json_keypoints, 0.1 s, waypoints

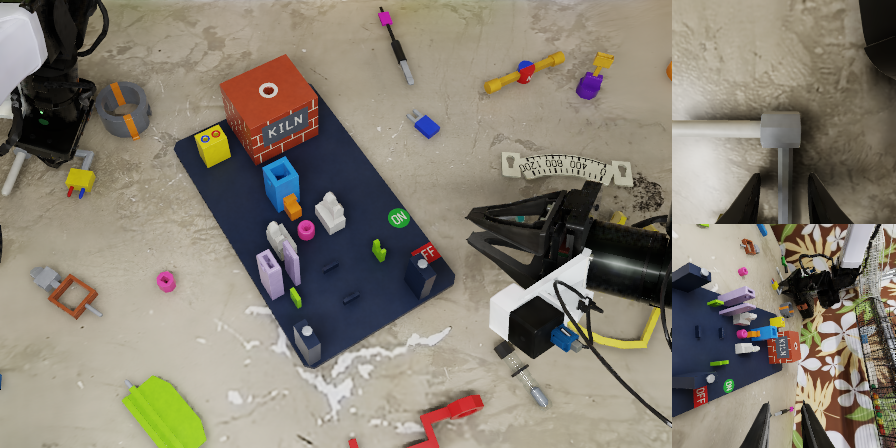R 272 -130 191, 43 84 -33, 43 13 89, 25. L 481 333 14, 5 29 -96, 99 -16 1, 34. Camera 11 17 709, 46 -3 -89, -3 -100 2
{"right": {"points": [220.8, -231.0, 230.1, 262.5, -132.8, 170.9, 281.9, -127.2, 210.6]}, "left": {"points": [474.3, 298.9, 129.1, 507.4, 328.7, 14.4, 453.9, 337.6, 14.1]}}

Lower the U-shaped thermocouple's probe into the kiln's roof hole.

{"right": {"points": [221.0, -230.8, 229.4, 263.0, -132.5, 170.5, 282.1, -126.9, 210.1]}, "left": {"points": [474.7, 300.8, 131.1, 506.8, 330.4, 16.5, 457.0, 339.0, 15.9]}}
